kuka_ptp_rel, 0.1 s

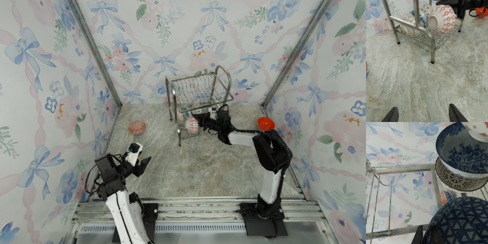R joints 27 114 66 40 -26 86, 466 11 193, 59 79 -15, -9 -11 -99, 10. L joints 33 30 33 -49 56 42, 203 265 211, 76 -50 -41, -55 -83 0, 55. Camera -125 87 877, 63 -1 -78, -1 -100 1

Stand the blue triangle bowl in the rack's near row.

R: PTP_REL {A1 0.40, A2 1.97, A3 0.86, A4 1.76, A5 -0.45, A6 2.36}
R: GRIP(0.0)
L: GRIP(55.8)
